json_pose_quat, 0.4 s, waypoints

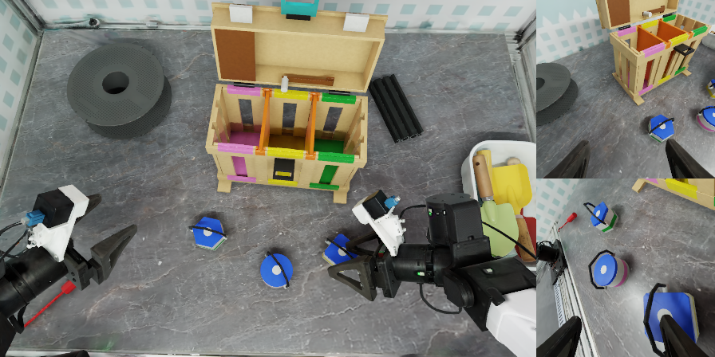R 207 -121 92, 10 81 -57, 61 -51 -61, 73. L 241 239 196, 71 -54 -45, -60 -80 0, 67. Camera 122 1 729, 33 2 -94, 3 -100 -1
{"right": {"position": [0.207, -0.121, 0.092], "rotation": [0.421, -0.847, -0.264, -0.189], "gripper": 0.073}, "left": {"position": [0.241, 0.239, 0.196], "rotation": [0.165, 0.807, -0.271, 0.498], "gripper": 0.067}}

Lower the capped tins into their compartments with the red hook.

{"right": {"position": [0.221, -0.160, 0.124], "rotation": [0.383, -0.846, -0.276, -0.248], "gripper": 0.075}, "left": {"position": [0.214, 0.275, 0.152], "rotation": [0.112, 0.879, -0.317, 0.338], "gripper": 0.053}}
